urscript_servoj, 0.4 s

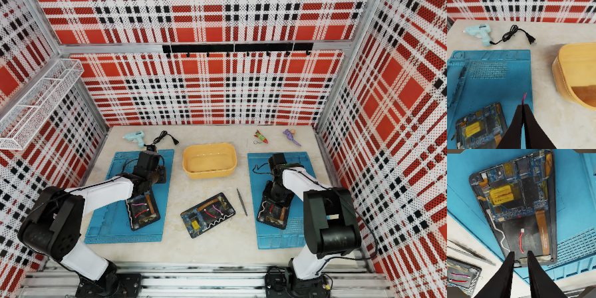R joints 7 92 54 -47 0 39, 281 -268 48, 8 1 -100, -54 -84 -5, 19. L joints -21 92 48 -3 -17 -17, 402 205 98, 71 5 -70, 5 -100 -2, 2. Camera -135 -86 873, 65 2 -76, 1 -100 -2
servoj([0.1235, 1.6129, 0.9428, -0.8190, -0.0045, 0.6820]) # right
rq_move(198) # right
servoj([-0.3667, 1.6126, 0.8461, -0.0557, -0.3035, -0.2942]) # left
rq_move(249) # left

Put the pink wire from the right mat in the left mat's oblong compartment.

servoj([0.1238, 1.6133, 0.9395, -0.8193, -0.0055, 0.6805]) # right
rq_move(195) # right
servoj([0.0180, 1.6186, 0.8335, 0.0445, -0.0677, -0.0703]) # left
rq_move(255) # left
